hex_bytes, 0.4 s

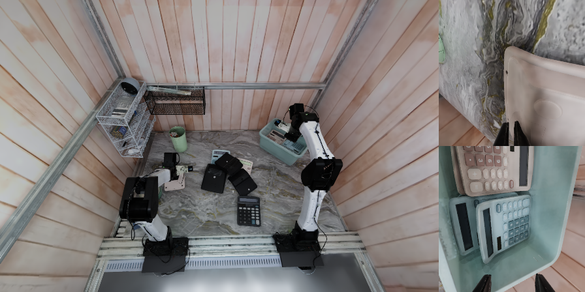R 422 681 627, 30 87 39, 60 -49 63, 38. L -277 853 505, -19 81 55, 12 58 -81, 4. Camera 893, 0 78 63, 100 0 0

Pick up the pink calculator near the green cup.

8008008008008008008E780988A6D365482D84F7EF
